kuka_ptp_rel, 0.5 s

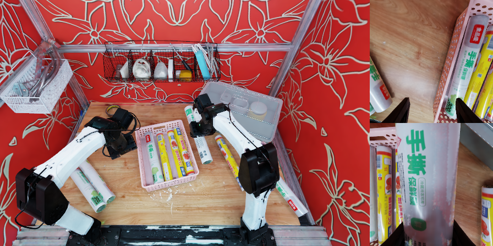R joints 25 108 98 -58 -5 9, 401 -111 157, 31 24 -92, 28 -95 -15, 48. L joints -22 89 80 -68 -7 -50, 301 203 161, 24 3 -97, 47 -88 9, 61. Camera -138 -59 874, 64 1 -77, 0 -100 -1

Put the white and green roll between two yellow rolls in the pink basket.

R: PTP_REL {A1 0.07, A2 0.02, A3 0.14, A4 -0.07, A5 0.01, A6 0.12}
R: GRIP(33.5)
L: PTP_REL {A1 21.89, A2 -8.94, A3 -6.59, A4 -1.29, A5 -0.40, A6 11.21}
L: GRIP(61.6)
